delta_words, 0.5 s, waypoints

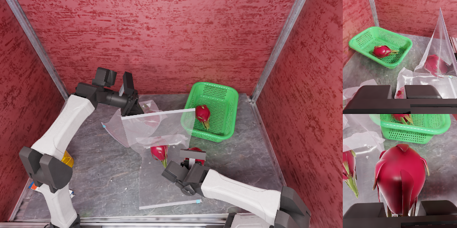R 91 789 304, 18 75 64, 98 -8 -17, 13. L -118 616 511, 84 52 18, 22 -3 -97, 0. Camera 886, 1 77 64, 100 -1 0

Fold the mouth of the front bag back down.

R right 54 up 53 away 18 tipaway 3 cw 2 tipleft 3 close 13 L up 22 near 54 tipaway 1
